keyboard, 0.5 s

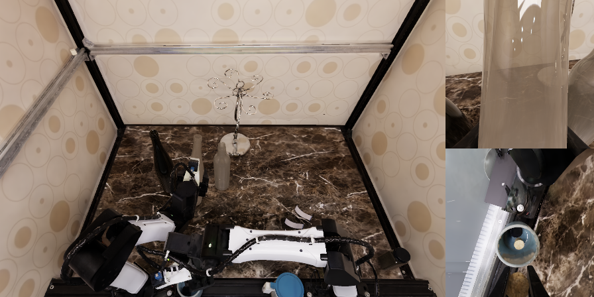R -93 753 149, -33 94 -12, -33 0 94, 20. L -101 738 498, 8 20 98, 99 12 -11, 65. Camera 899, 0 77 63, 100 0 0

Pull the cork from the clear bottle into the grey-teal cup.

R> x20 L> a4 f5 w28 i5 q3 l3 x40
